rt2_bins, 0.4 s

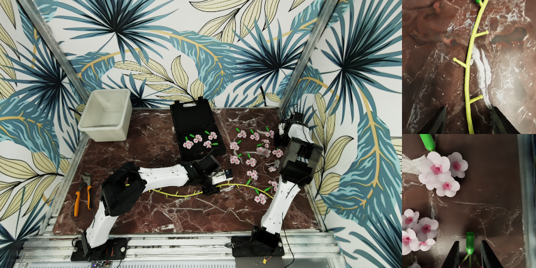R 459 -504 23, 29 -5 -95, -16 -99 0, 26. L 245 -161 16, 10 -52 -85, -99 -17 -1, 55. Camera -99 -74 880, 60 -2 -80, -2 -100 1

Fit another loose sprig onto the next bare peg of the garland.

0 128 128 128 128 128 128 183 128 128 128 128 128 128 104
